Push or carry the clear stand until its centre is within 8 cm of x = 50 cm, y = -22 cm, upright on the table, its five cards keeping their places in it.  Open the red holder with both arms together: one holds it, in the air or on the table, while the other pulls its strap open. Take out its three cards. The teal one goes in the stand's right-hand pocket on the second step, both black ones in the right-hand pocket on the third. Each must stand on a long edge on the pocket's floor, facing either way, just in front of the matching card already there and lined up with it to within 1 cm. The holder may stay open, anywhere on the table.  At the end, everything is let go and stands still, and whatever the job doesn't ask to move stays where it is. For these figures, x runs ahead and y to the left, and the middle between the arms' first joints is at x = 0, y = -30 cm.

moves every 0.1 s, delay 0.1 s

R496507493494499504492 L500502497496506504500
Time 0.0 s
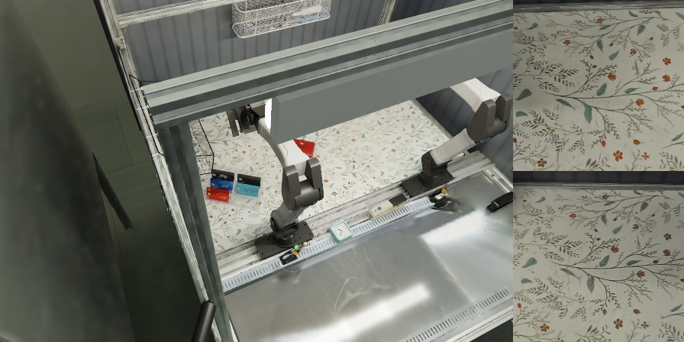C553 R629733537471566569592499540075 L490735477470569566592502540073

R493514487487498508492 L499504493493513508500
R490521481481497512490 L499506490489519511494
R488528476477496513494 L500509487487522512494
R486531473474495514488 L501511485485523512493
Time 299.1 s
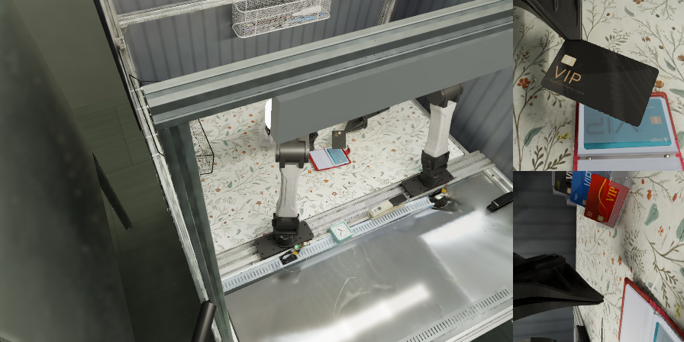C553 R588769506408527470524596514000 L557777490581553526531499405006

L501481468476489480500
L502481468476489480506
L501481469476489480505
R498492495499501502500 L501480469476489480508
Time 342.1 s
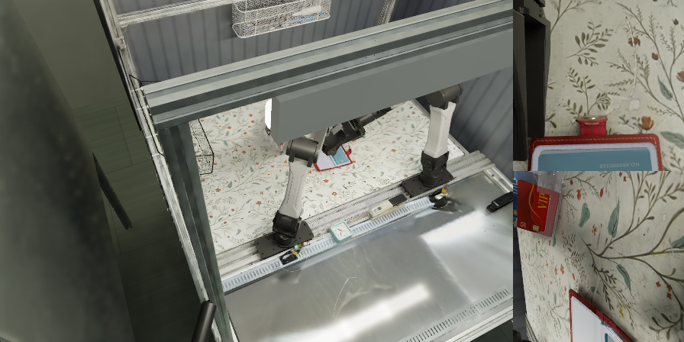C553 R586780504415548479546588514033 L579785489565574520529500404000

L500507498498500501500
L499511497497500501500
L499515496496500502500
L498515496496500502500
L498517495495500502500
L498520494494500502500
L498521494494500503500
L498524494493500503500
L497524494493500503500
L497523494494500503500
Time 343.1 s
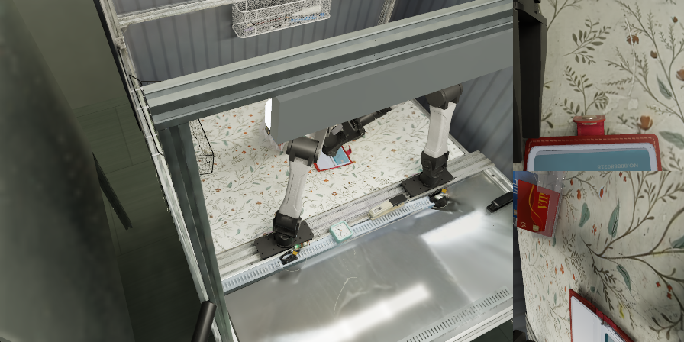C553 R586780504415548479546588514033 L579787489565574518529498404000

L497520494494500503500
L497517494495500502500
L497517494495500502500
L497518494495500502500
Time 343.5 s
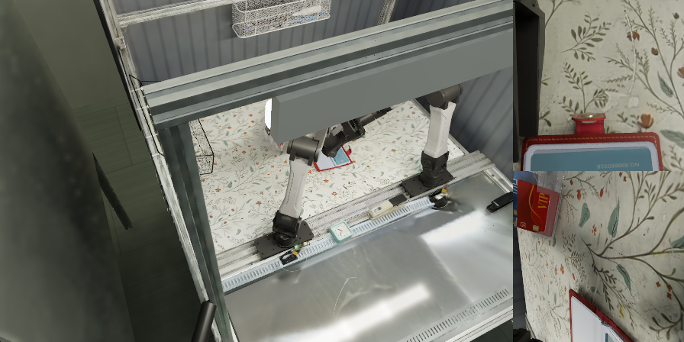C553 R586780504415548479546588514033 L579787489564574518529498404000

L497517494495500502500
L497517494495500502500
L496515494495500503500
L496514493496500503500
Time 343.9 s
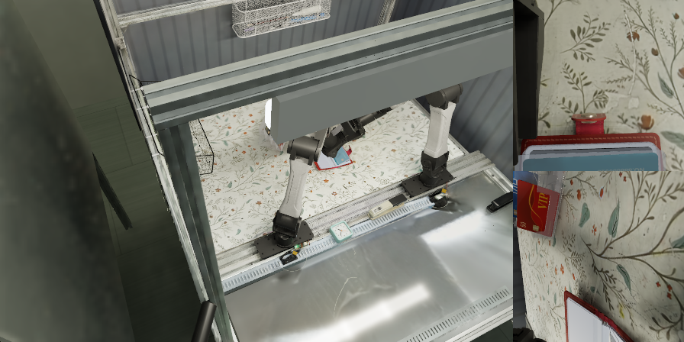C553 R586780504415548479546588514033 L579788489565574517529497404000

L496515493496500503500
L496514493496500503500
L496514494496500503500
L496514494497500503500
L496514494497500503500
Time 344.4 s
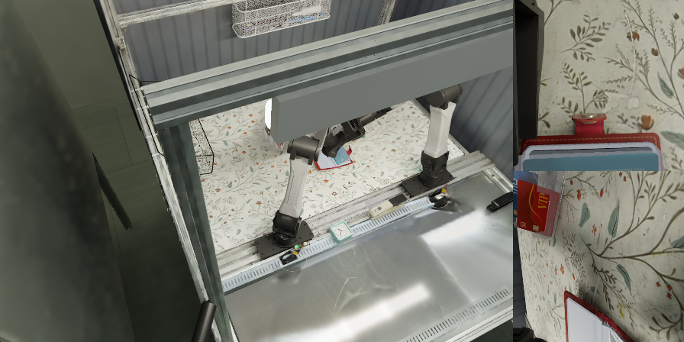C553 R586780504415548479546588514033 L579788489565574517529496404000

L496514494497500503500
L496514493497500503500
L496514494497500503500
R499501496499498500500 L496514493497500503500
R497503493499497500500 L496514493497500503500
R496502491499496500500 L496514494497500503500
R495502490499496500500 L496514494497500503500
R494502489499496500500 L496514494497500503500
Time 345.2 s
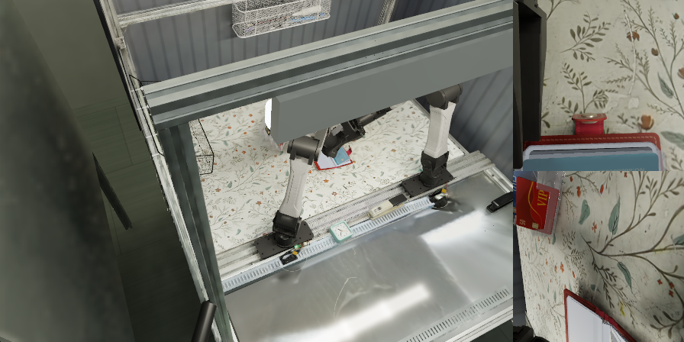C553 R586780503416549477546587515033 L579788489565574517529496404000

R495502490499496500500 L496514494497500503500
R495502490499496500500 L496514493497500503500
R495502491499496500500 L496514494497500503500
R496502493499497500500 L496514494497500503500
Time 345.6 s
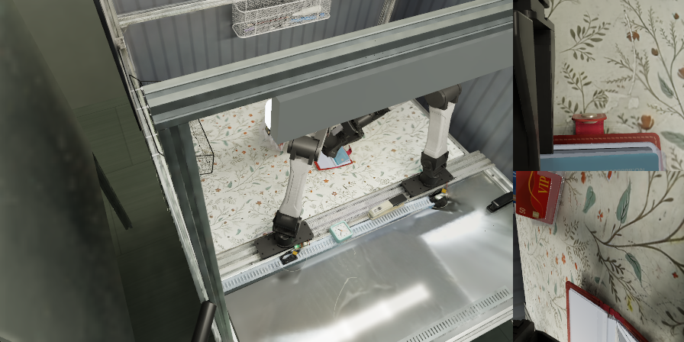C553 R585780500416549474546587516033 L579788489565574517529496404000

R497502496 L496514494497500503500
R498502498 L496514494497500503500
R499502499 L496514493497500503500
R499502499 L496514494497500503500
R499502499 L496514494497500503500
R499502499 L496514494497500503500
R499502499 L496514494497500503500
R499502499 L496514494497500503500
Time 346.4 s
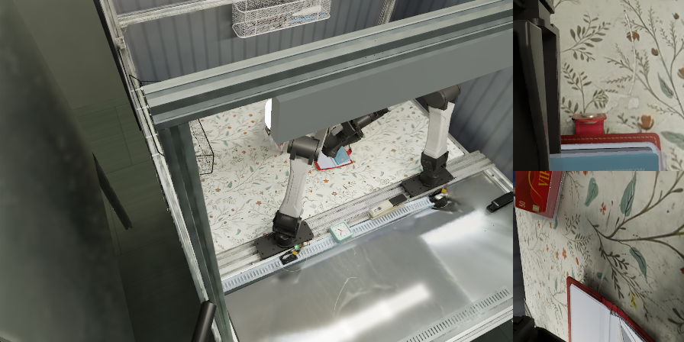C553 R584780499417548472546588516033 L579788489565574517529496404000

L496514494497500503500
L496514493497500503500
R499499502 L496514494497500503500
R499499502 L496514493497500503500
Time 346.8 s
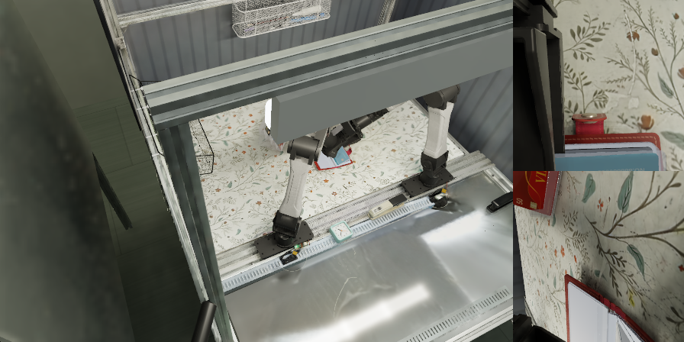C553 R584781498417548472546588516033 L579788489565574517529496404000

L496514494497500503500
L496514494497500503500
L496514494497500503500
L496514494497500503500
L496508495498500502500
L497502497500500502500
L497496498502500501500
L498490500503500500500
L498484501505500500500
L499479502506500499500
R496496499500501500500 L499479502506500499500
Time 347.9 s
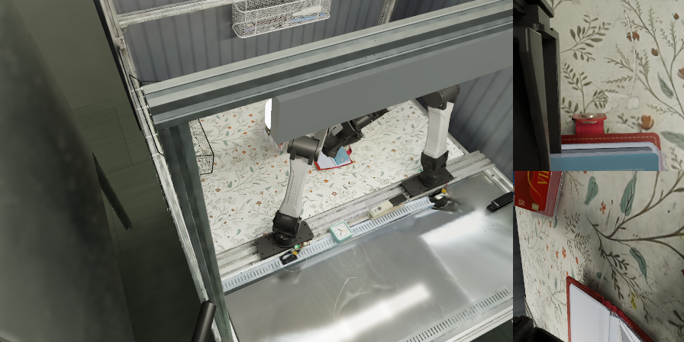C553 R584780499417548472545588516033 L579788489565574517529497404000

R492492497499502500500 L499480502506499499500
R487488496 L486476496504498499500
R484485496500503500500 L473472490501496498500
R487486500501504500500 L476473490501497498500
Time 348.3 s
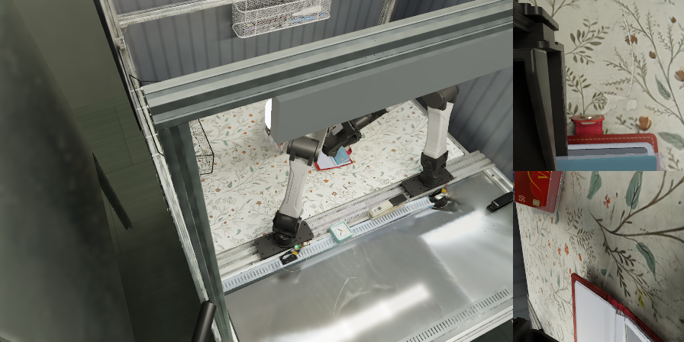C553 R582780496418548469546588514033 L578785487565574518529497404000

R485485503503504501500 L469474489502497495500
R482485504503504501500 L467478485503499493500
R481486503504503501500 L467482481502500492500
R479487502504503501500 L463481483504501491500
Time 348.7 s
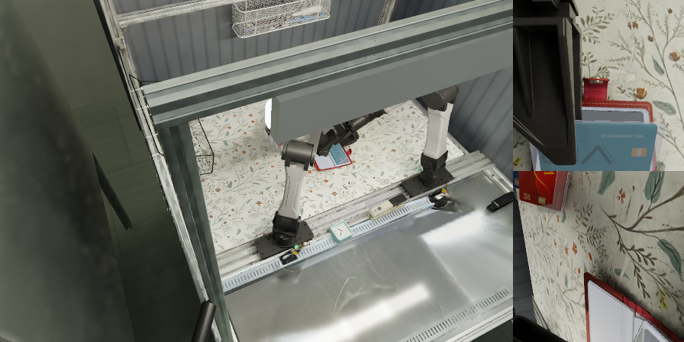C553 R578778494418548469547588512033 L568782485567572520533495406000

R479489503504504501500 L467479485506502489500
R481491503504504501500 L469480484507503489500
R484492505504504501500 L478482486506503491500
R482495505503504501500 L491484490505504494500
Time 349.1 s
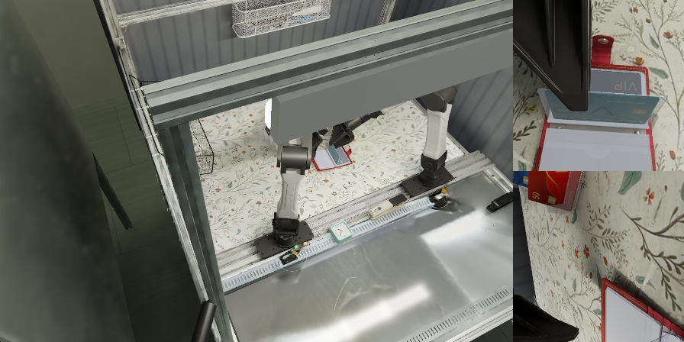C553 R573776492418548469546588514033 L555779481573565523536494407000

R480497504503504501500 L500486493505504496500
R479500502503504501500 L503487494504503497500
R484502503502504500500 L501488495504502498500
R488503505502504500500 L501488496504501499500
